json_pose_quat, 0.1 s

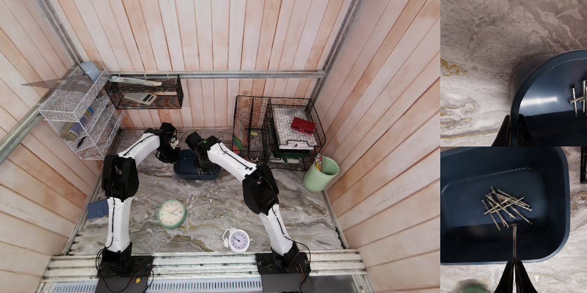R 380 -2 111, 27 5 -96, -21 -97 -11, 2. L 461 161 54, 12 -18 -98, -6 -98 18, 5. Camera -119 -63 882, 63 -1 -77, -2 -100 -1
{"right": {"position": [0.380, -0.002, 0.111], "rotation": [0.043, -0.984, 0.113, -0.133], "gripper": 0.002}, "left": {"position": [0.461, 0.161, 0.054], "rotation": [0.091, 0.994, -0.026, 0.063], "gripper": 0.005}}

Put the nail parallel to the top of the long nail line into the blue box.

{"right": {"position": [0.415, 0.016, 0.084], "rotation": [0.083, -0.986, 0.029, -0.145], "gripper": 0.000}, "left": {"position": [0.459, 0.161, 0.051], "rotation": [0.086, 0.994, -0.021, 0.056], "gripper": 0.000}}
